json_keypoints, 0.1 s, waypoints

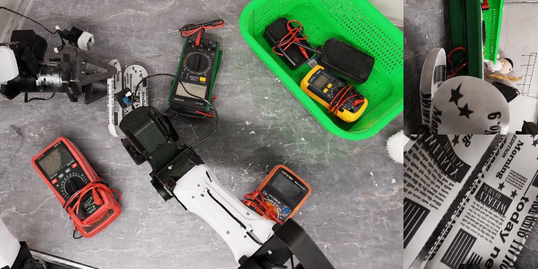R 352 192 17, 48 54 -69, 75 -66 0, 0. L 419 269 70, 30 -94 -16, 4 -15 99, 70. Camera 153 3 750, 28 7 -96, 25 -97 0
{"right": {"points": [294.9, 127.4, 100.2, 344.8, 198.9, 17.1, 359.8, 185.7, 17.1]}, "left": {"points": [382.3, 382.0, 88.6, 420.6, 262.5, 114.0, 416.7, 276.0, 25.5]}}

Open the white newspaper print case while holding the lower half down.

{"right": {"points": [295.5, 127.2, 98.1, 344.1, 197.3, 13.1, 359.1, 184.1, 13.1]}, "left": {"points": [369.9, 419.5, 128.4, 410.1, 298.0, 136.8, 401.3, 322.6, 50.4]}}
